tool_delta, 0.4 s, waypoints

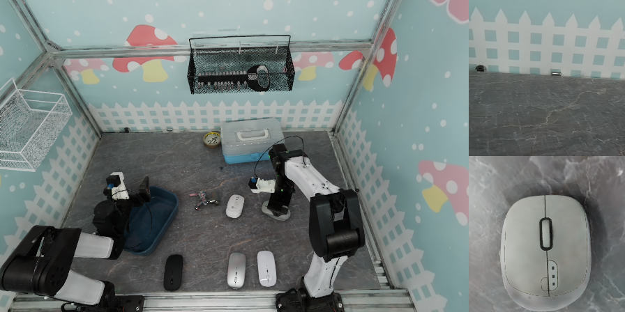R 155 810 436, 0 100 -1, 33 1 94, 90. L -366 746 489, 3 5 100, 100 -7 -2, 93. Camera 888, -1 78 63, 100 1 0

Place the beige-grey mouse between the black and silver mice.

R501499566500500498499 L500500500
